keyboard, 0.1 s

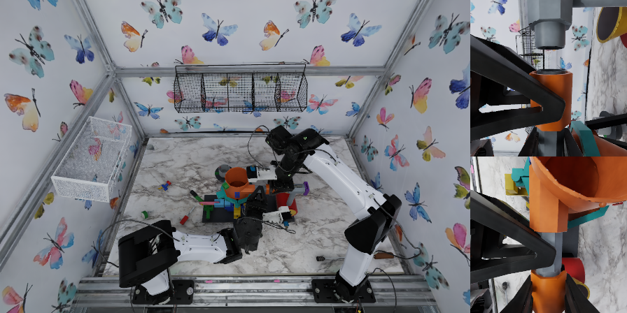R 123 649 387, -26 96 -1, 0 1 100, 33. L 82 653 380, 26 1 97, -1 100 -1, 24. Camera 881, 0 77 63, 100 0 0

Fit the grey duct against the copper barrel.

R> d1 w1 x5 L> x5
